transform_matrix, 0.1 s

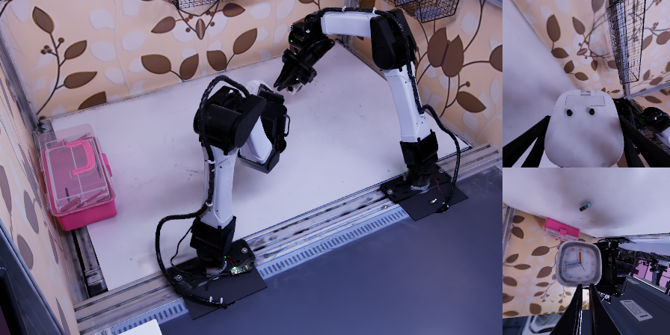R 352 -64 186, -25 89 -37, -89 -36 -27, 7. L 329 20 169, 97 -22 -2, -8 -42 91, 88. Camera -621 516 950, 64 -33 -69, -45 -89 0
right matrix: 0.374 -0.893 -0.250 0.352 -0.267 -0.362 0.893 -0.064 -0.888 -0.267 -0.374 0.186; gripper: 0.007
left matrix: 0.210 -0.079 0.974 0.329 0.882 -0.416 -0.224 0.020 0.423 0.906 -0.018 0.169; gripper: 0.088

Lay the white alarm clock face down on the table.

right matrix: 0.493 -0.835 -0.242 0.358 -0.343 -0.443 0.828 -0.070 -0.799 -0.326 -0.505 0.174; gripper: 0.008
left matrix: 0.317 -0.158 0.935 0.325 0.733 -0.585 -0.347 0.016 0.602 0.795 -0.069 0.162; gripper: 0.048
